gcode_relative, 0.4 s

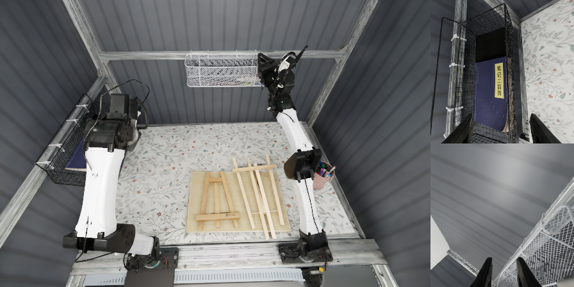R 667 -163 484, 87 31 38, 45 -20 -87, 26. L 305 376 407, 57 54 -62, -3 -74 -67, 58. Camera -130 55 876, 64 -1 -77, -3 -100 -1

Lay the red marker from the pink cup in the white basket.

T1 G91 G1 X-21.9 Y-4.3 Z15.9 A0.6 B-2.1 C0.0 S26.4
T2 G91 G1 X0.0 Y0.0 Z0.0 A0.0 B0.0 C0.0 S57.6
